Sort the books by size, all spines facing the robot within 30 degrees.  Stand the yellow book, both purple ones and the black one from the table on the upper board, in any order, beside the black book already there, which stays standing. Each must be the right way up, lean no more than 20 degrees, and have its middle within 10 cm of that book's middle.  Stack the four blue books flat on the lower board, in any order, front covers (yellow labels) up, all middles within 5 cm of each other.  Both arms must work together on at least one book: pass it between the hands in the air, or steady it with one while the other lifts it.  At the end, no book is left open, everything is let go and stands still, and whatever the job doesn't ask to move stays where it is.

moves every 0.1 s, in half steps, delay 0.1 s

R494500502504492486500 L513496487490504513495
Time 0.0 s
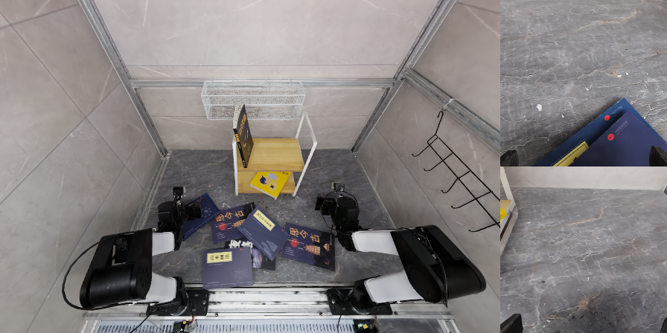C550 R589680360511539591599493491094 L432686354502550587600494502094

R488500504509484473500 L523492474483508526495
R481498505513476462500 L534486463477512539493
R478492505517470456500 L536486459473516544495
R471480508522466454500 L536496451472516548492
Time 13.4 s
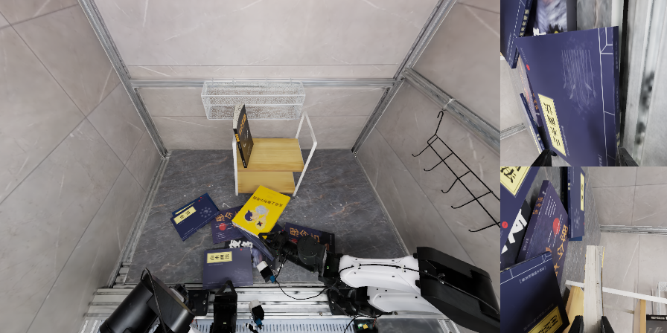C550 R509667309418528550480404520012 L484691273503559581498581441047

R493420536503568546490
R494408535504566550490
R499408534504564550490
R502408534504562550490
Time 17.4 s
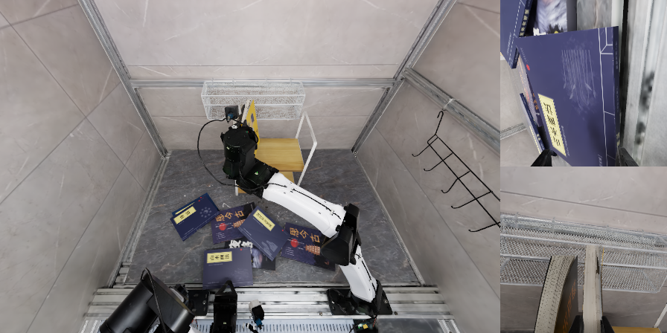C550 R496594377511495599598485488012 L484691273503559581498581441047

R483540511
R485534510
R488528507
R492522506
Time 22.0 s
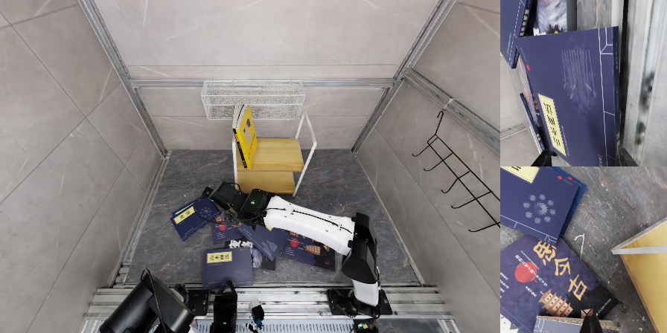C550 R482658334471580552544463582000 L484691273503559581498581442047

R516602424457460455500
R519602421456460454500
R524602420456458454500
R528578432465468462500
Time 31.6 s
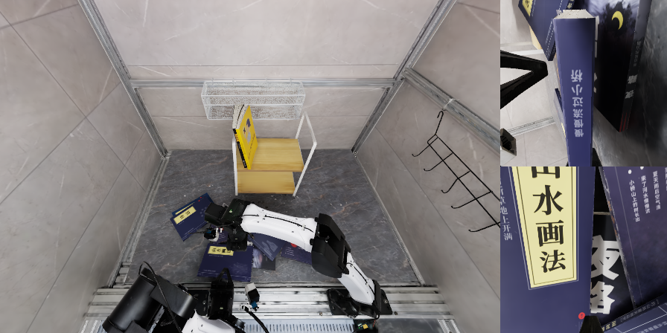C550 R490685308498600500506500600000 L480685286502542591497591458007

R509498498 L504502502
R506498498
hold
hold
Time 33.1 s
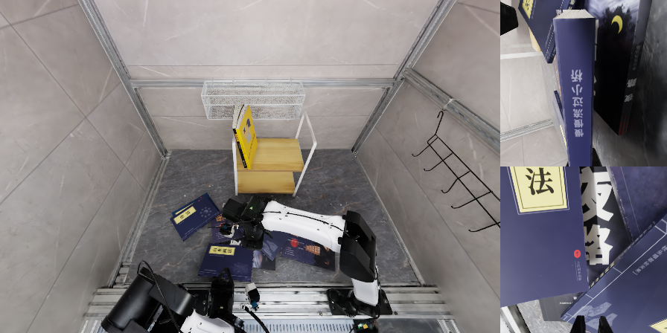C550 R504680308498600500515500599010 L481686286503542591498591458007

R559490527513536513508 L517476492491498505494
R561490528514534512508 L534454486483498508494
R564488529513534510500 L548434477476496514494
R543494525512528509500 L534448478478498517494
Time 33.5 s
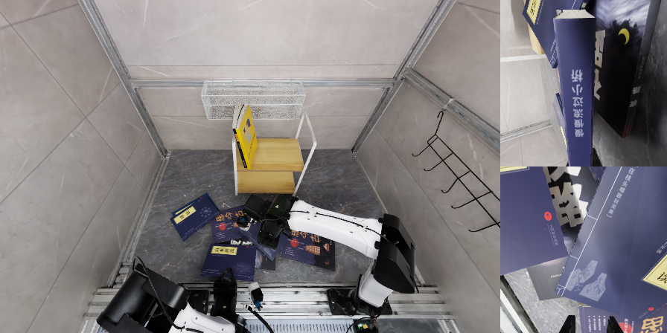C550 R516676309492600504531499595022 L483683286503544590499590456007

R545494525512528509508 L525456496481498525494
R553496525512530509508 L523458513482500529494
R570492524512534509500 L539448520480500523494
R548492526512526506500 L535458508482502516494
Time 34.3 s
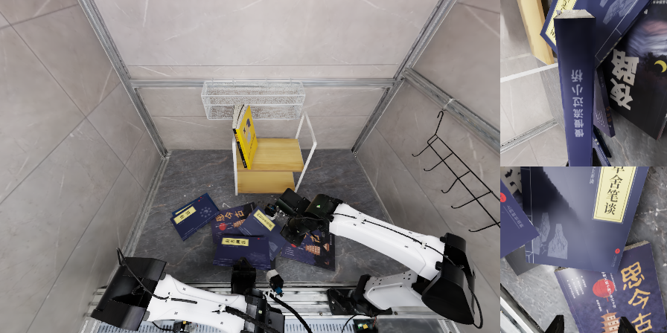C550 R537669313485598515557496582037 L496668292494556583491582444007

R553492522509526505506 L553476542498510494494
R557496521508526504506 L555478553501510492494
R572498520507530502500 L561476571506508488494
R553496519507526502500 L557476557506508485494
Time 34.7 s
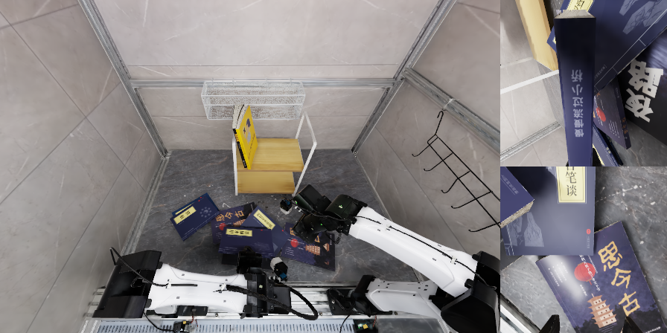C550 R547666315482596521567496574043 L499667300492557582488581442007

R554494516507524502500 L561476558508510484494
R561498516504526502500 L563478567509510483494
R576496516505530503500 L564480582511508481494
R560498514504524502500 L555482563512506483494
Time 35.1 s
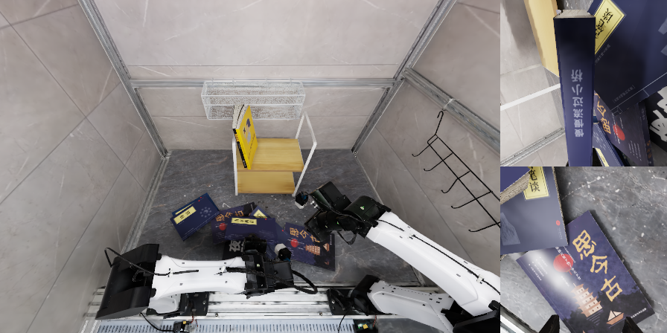C550 R557663317482594528577496563043 L503666311494555583489582444007

R554498511502520503500 L557488562513508484494
R556498512502520503500 L556496571514506486494
R570496514502524506500 L557502585513504484494
R551498510502518503500 L550500570512504486494
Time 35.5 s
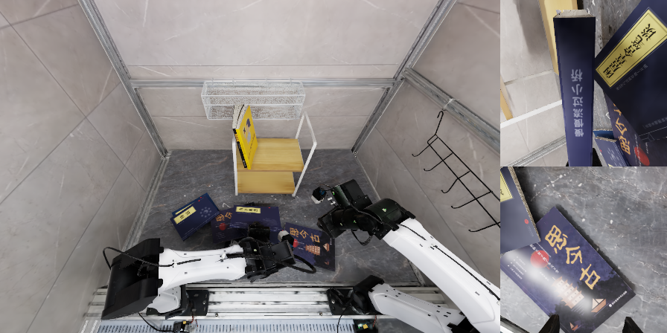C550 R567660319483593533585496553043 L507664320496552585491585448007

R549498510502516506500 L555498569512504483494
R550500512502516506500 L557500572514504482494
R568496515502522506500 L560504585514502482494
R548496513501514504500 L554498572511502481494
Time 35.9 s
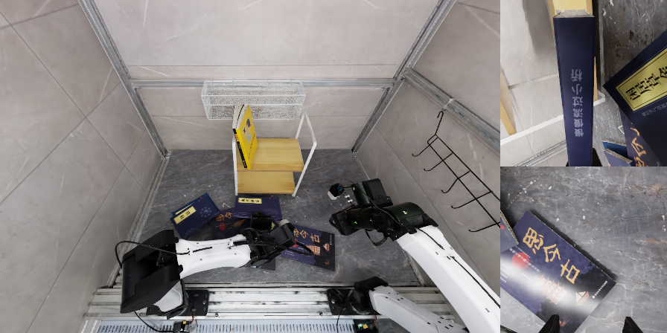C550 R579657320485591539592498538043 L509668333493548588492587452007

R520502509 L558492574513502477494
R497504510 L565488579516500475494
R493504511 L568494592516498475494
R496504514 L558492577513498477494
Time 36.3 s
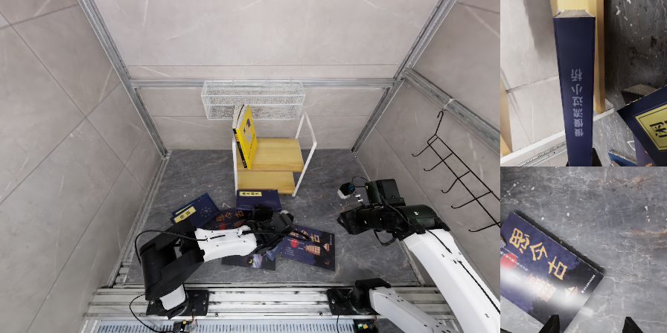C550 R584656320486591540594500534043 L510671343489544589493589455007

R496504514 L552494576512496480494
R497504512 L552496579512492480494
R498502514 L552504592514488482494
R497500512 L541502572512490483494
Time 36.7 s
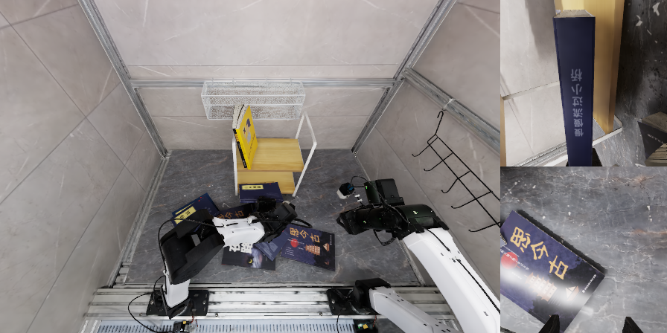C550 R584657320486591539594500534043 L513674353485543589496590456007

R499498511 L531496572510494484494
R499496508 L532490579510498484494
R499496506 L536486584512500483494
R500496503 L533492594509504483494
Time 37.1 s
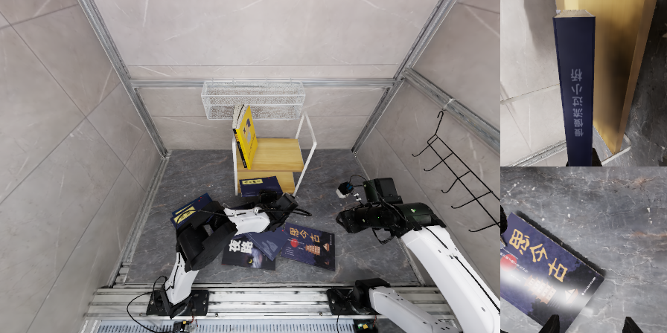C550 R584657321486591539594500535043 L514677365478541588498590457007

L537494588508508484494
L543494586506510482494
L547490562508512481494
L547494552508512481494
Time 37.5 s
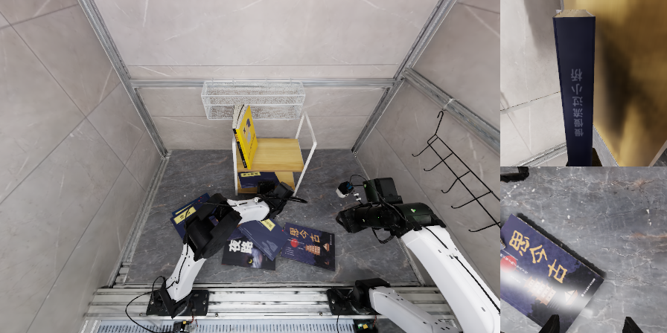C550 R583657322486591540594500535043 L512679376474541588499591458007

L546500545509512483494
L547502550508512481494
L543500545508512481494
L539500540508510481494
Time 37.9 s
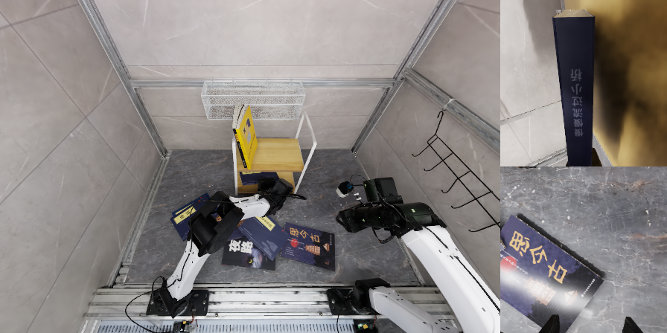C550 R583657322486591540594500535043 L513680381475541588499591458007

L540502535508510484494
L540506535508512484494
L539508533506512485494
L536510533506512485494
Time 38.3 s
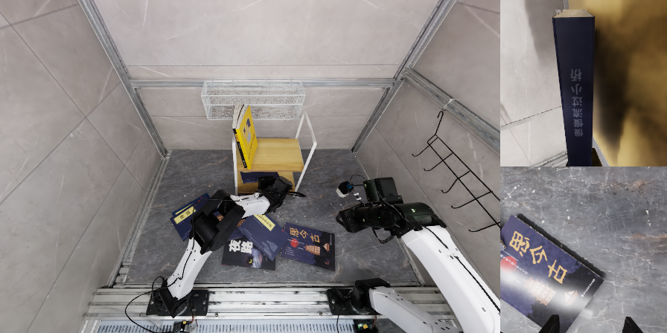C550 R583657322486591540594500535043 L514681384476540588500591459007

L535512531504510486494
L535512526504510486494
L535510521503512488494
L534508517503512488494
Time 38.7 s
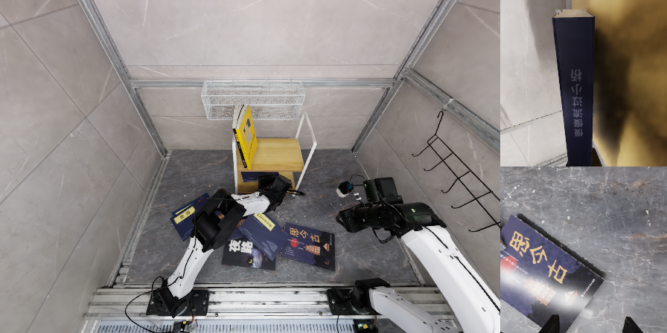C550 R583657322486591540594500535043 L514681386476539589501592460007

L532508515503512488494
L532508515503512488494
L532508515503512488494
L531508514501510489494
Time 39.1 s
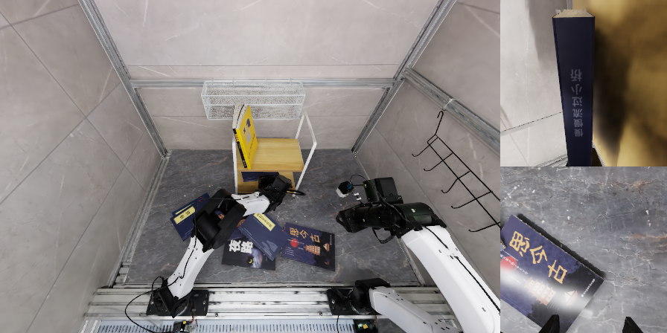C550 R583657322486591540594500535043 L515681387477539589502592461007

L527504509501508492494
L518502504499506493494
L512500499499504496494
L506500498
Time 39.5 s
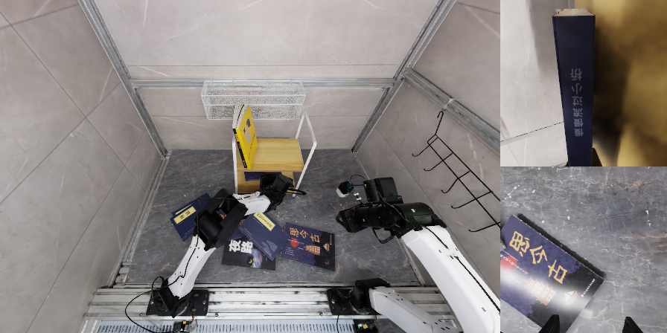C550 R583657322486591540594500535043 L517682389481539590504592461007

hold
hold
hold
hold
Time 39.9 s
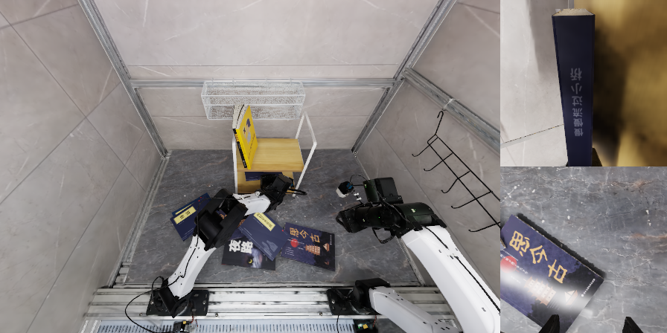C550 R583657322486591540594500535043 L518682389482539590504592461007

L497502502500500500517
L497506502500500500518
L498514507494498499522
L495518509490496497508
L493522513487496493511
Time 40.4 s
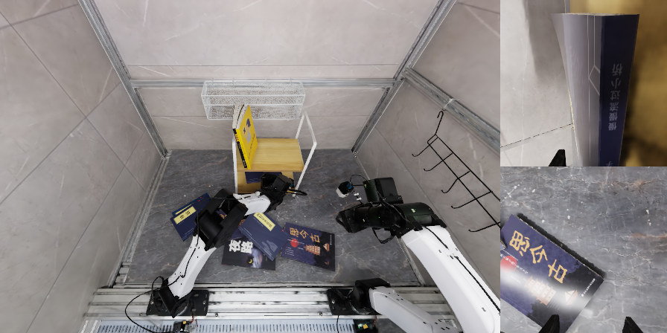C550 R583657322486591540594500535043 L519684389484541590504591459029

L490522516485494491507
L493516491488494491505
L499512463492494493500
L505508435495496497500
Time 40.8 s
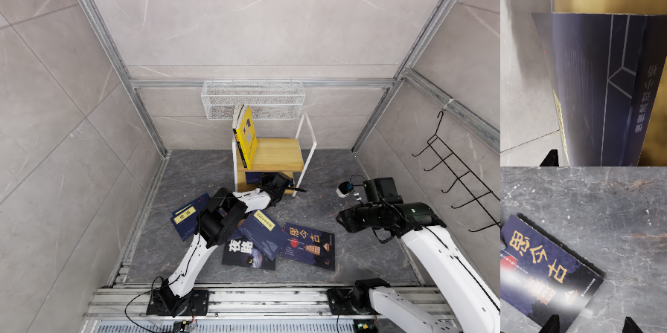C550 R583657322486591540594500535043 L518687390484548587507588453037

L508500420
L510490406496498498500
L508482404494496499500
R475512494505494493500 L494456418491492495500
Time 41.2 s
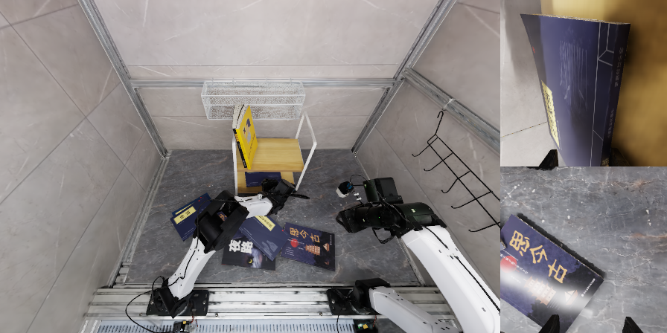C550 R583657322486591540594500535043 L521688380485549586509587452038

R450522488510488487500 L478430433487490490500
R434534484515486480500 L467404445488486484500
R463532491512498483500 L471414460492488486500
R469532499515504480500 L466422460490488485500
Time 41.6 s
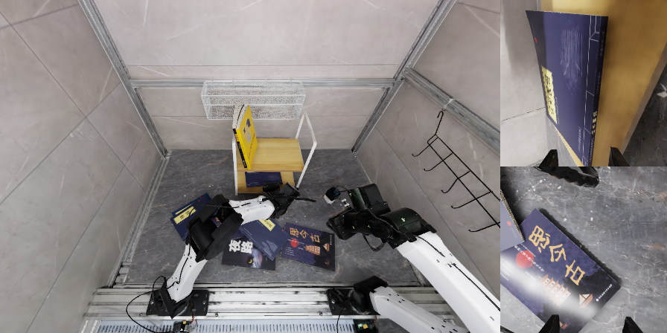C550 R574658318484590541589496546043 L521683371486555582512584447038

R463530501518504481500 L464430454486488486500
R441536493520496477500 L459420448484486482500
R462530500516502482500 L468422459490488485500
R465530504518506481500 L462418461492486481500
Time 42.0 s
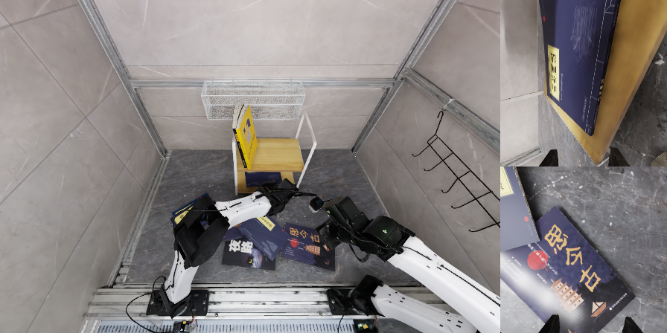C550 R563663314488589545582484555043 L516673365486562577521578441038

R460530501521506481500 L451424457489484480500
R441536490523498477500 L440426450485482478500
R459530497519502482500 L449434458489484480500
R461528503521504481500 L441438460489482480506
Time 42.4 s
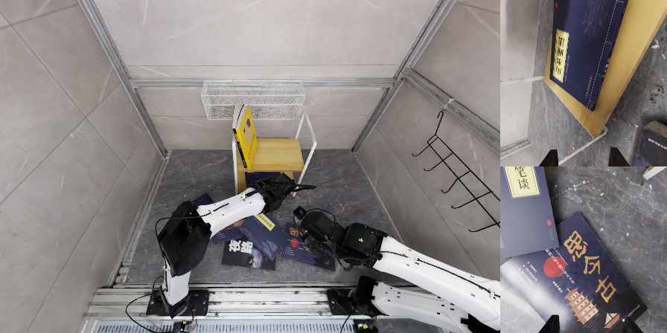C550 R553667311492587549576473559043 L512663359488568572531572438038

R456526499524502481500 L431446458488480479506
R437530491524494479500 L422446452487478477500
R450518498522498485500 L434456458491480482500
R448508505526498487500 L430466456488480481500
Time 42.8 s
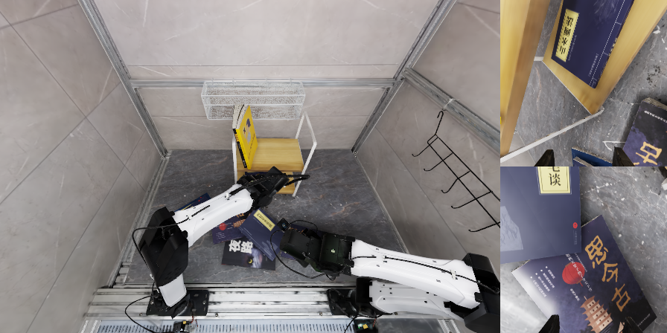C550 R544673307499584554568461562043 L504655355490573568544564437043

R441506503527496486500 L424478453485480481500
R425514495529490482500 L409482447484478480500
R425520495529488479505 L403478444484476477500
R429518497531488478505 L405478445486474473500
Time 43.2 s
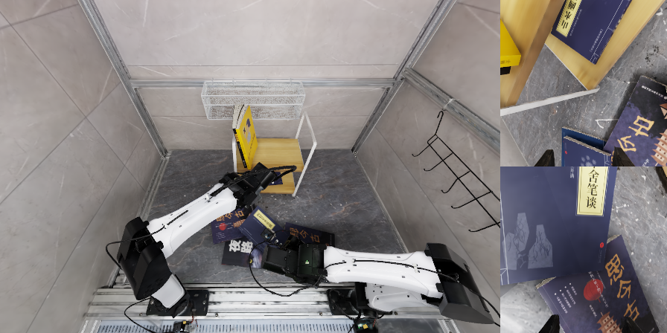C550 R535675305501581559561453564043 L496652350491577563554556438043

R436514502529488479500 L412484447486476476500
R438514506531488478500 L412496447485476474500
R442514507533486477500 L414502446485476474500
R448516508531484475500 L417506446486478476500
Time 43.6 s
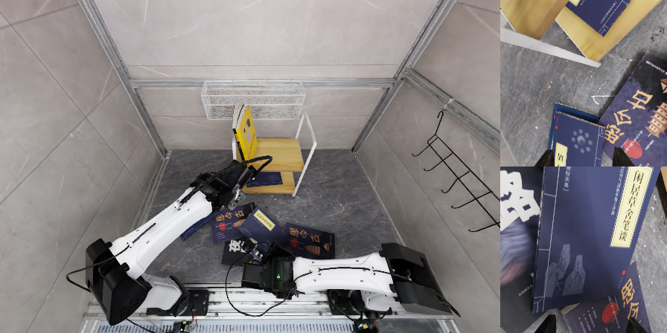C550 R522679302503575567549441564048 L482648344495582557569544443043

R453516512532482472500 L419508446486478476500
R454514516533480471500 L421512448485480474500
R458514518532482472500 L425516450486480476500
R461514521532480470500 L426520449485480474500
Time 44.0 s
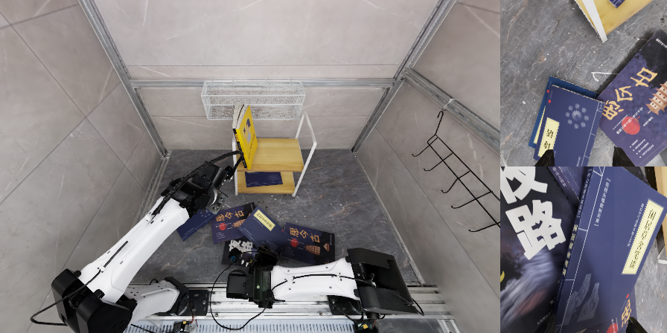C550 R511683301504566575535429561048 L466649338499586551582529451043

R466514524532480470500 L433524448486484473500
R470512526530480471500 L440524450486486476500
R482508522527484476500 L463518460489494483500
R486506521524486479500 L476516466492498486500
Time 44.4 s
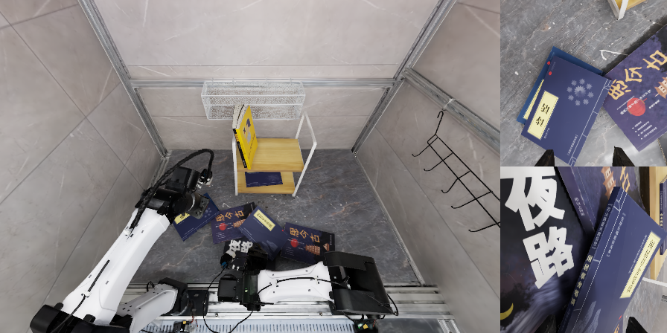C550 R506687303504558581521420557048 L454652332504589546591515462043

R488504520524488481500 L478518469492498486500
R488506520522490483500 L474520467493496488500
R491508520522492483500 L476516470494498489500
R494506518519492485500 L483512472494500492500
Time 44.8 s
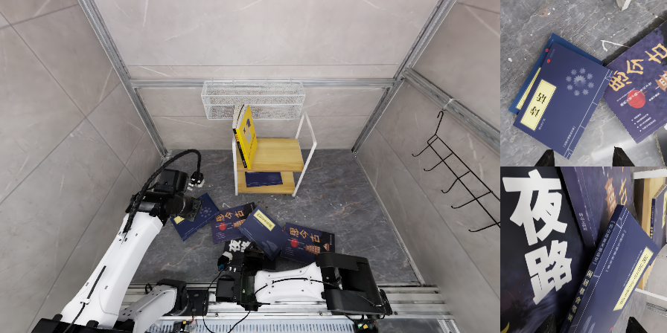C550 R503687305502554584513416553048 L450654330509590543594507466043

R496506518519494485500 L486512473495500494500
R498504517517494486500 L487512474495500494500
R501508517516496485500 L487512474495500494500
R501510517516496485500 L487512474495500494500
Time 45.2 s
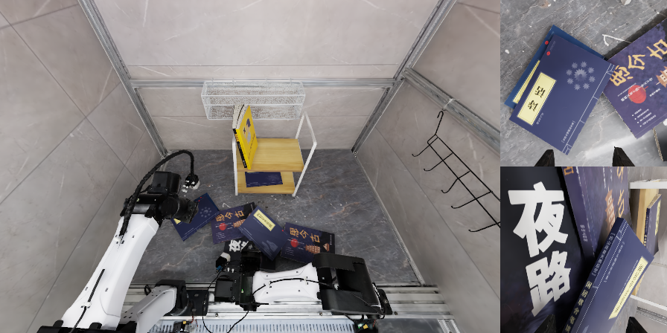C550 R501688306501551586508414551048 L447655328511590541595503468043

R504508518516498488500 L491510476
R505506516514500489500 L497508477
R507504515514500492500 L501506482
R508504514512500493500 L501504482
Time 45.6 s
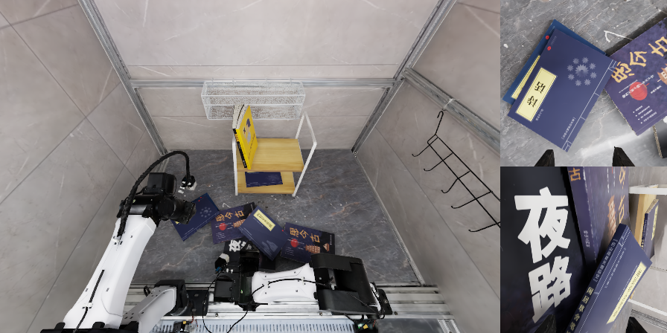C550 R500688306500549587505413549048 L446656327513591540595500469043

R510504513511502491500 L499506483
R513506513511502491500 L499506483
R513506510509502493500 L499504486
R511504507508502494500 L501502492
